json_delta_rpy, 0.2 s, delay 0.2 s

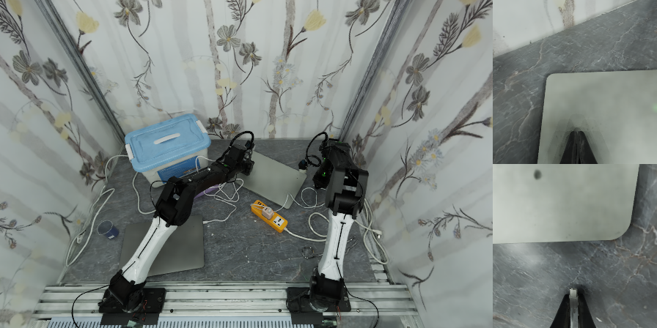R 449 -397 14, -2 8 -100, 82 -57 -6, 6. L 577 -87 28, 66 -45 -60, -57 -82 -1, 0. Camera -127 -68 887, 63 0 -78, 0 -100 0

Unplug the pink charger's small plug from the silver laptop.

{"right": {"grip": 0.00}, "left": {"rotation": {"roll": 0.0, "pitch": 0.2, "yaw": 0.0}}}
